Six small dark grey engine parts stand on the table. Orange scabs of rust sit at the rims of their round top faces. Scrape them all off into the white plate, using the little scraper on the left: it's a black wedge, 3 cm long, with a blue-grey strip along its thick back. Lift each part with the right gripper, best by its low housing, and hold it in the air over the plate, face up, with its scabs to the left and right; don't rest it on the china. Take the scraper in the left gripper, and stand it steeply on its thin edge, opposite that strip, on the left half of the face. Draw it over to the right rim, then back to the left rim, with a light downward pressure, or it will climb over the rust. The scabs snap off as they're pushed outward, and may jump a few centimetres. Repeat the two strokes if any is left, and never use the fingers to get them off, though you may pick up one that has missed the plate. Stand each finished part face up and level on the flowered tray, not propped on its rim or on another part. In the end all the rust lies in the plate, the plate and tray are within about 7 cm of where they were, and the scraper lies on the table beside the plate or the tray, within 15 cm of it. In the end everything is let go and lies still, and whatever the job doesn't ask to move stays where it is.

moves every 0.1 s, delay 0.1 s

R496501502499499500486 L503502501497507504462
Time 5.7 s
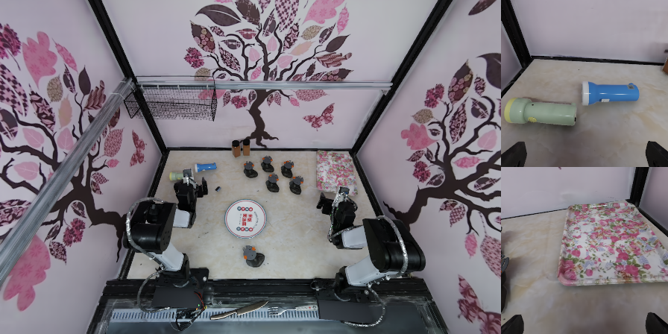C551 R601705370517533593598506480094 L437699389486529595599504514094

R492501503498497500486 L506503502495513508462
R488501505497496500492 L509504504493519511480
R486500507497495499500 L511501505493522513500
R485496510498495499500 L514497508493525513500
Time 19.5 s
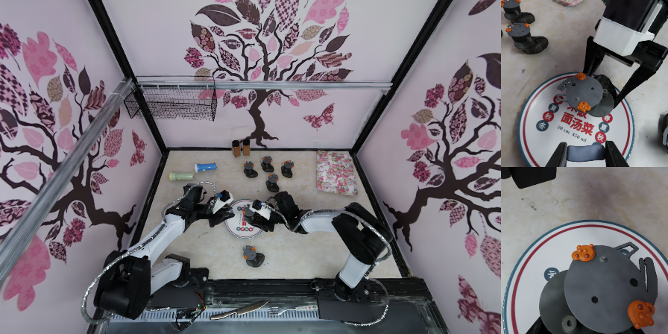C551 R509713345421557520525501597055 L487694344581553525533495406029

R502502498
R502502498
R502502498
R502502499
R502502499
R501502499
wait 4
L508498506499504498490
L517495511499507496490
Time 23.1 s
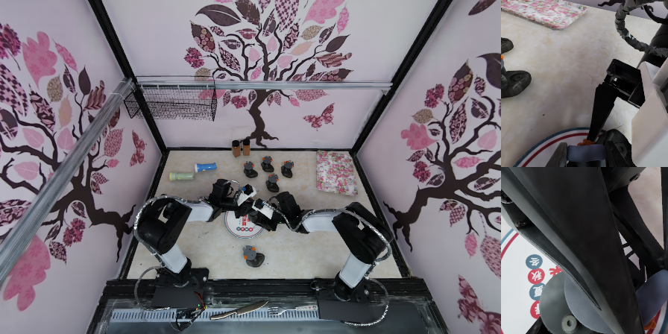C551 R512716347424561524531501595055 L514702356590541517523491403029

R492493495500495504490 L502499504
R501498504 L499504500
R503500507 L498505499
R504501508501503498490 L498505499
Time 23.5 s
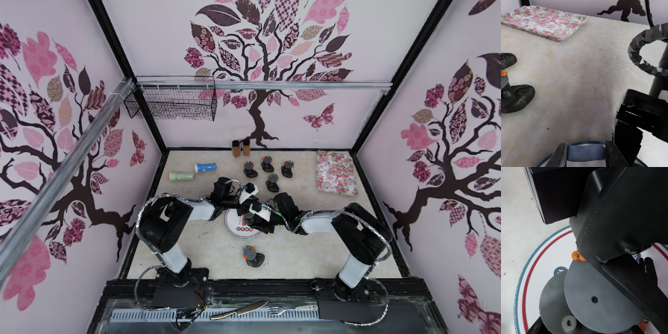C551 R508713343419557517522503598055 L515699358591538518521494403029

R503501507501503498490 L498505498
R502501506501503498490 L498504498
R503501506500503498490 L498504498
R503502504 L498504498
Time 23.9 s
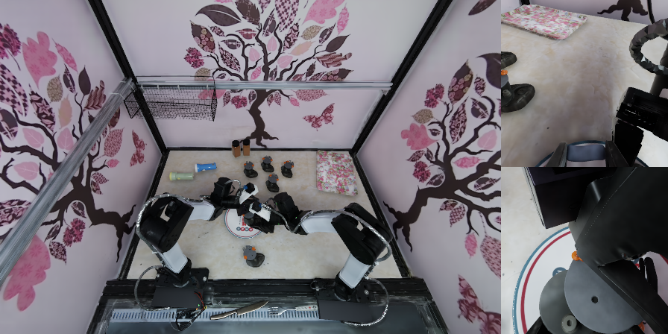C551 R508713343419556517522502598055 L515700358591538518522494403029

R503502503 L498503498
R502503501 L498503498
R502502501 L498503498
L499503498
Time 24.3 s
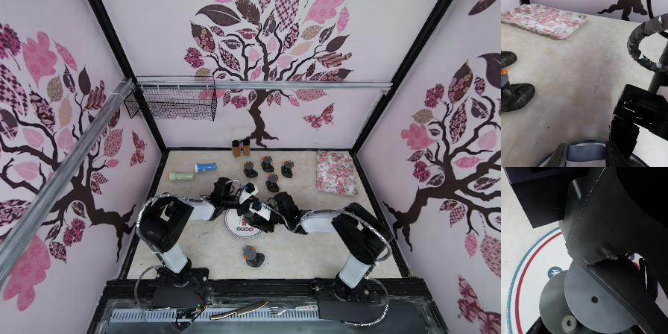C551 R509713344420558519524501597055 L515700358591539518522494403029

L499502498
L499502498
L499502498
hold
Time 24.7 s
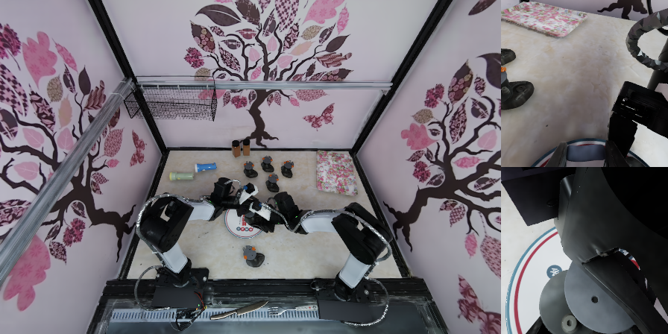C551 R509714344421558519524501597055 L515701357590539518522493403030

hold
hold
L498494499501505496490
L496490498501510493490
L493486494500509495490
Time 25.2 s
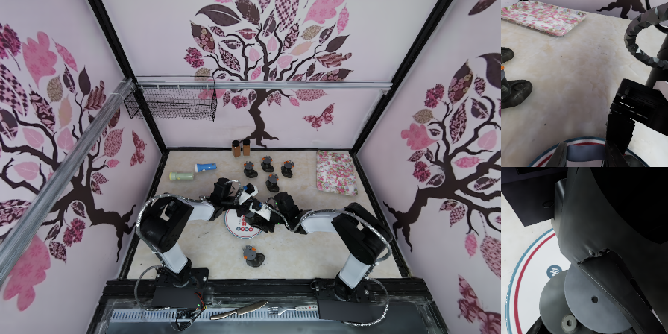C551 R509714344421558519524502597055 L515701357591539516521492403030

L491483491501506499490
L490484488501499506490
L487484487502492510490
L481496490500484514490
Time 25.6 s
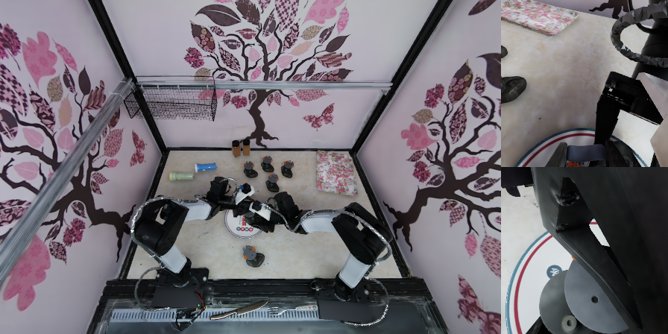C551 R509714344421558519524502597055 L511698355591539513519490402029

L476513491497478517490
L479522495494479518490
L484520499493482519490
L485511500495488514490
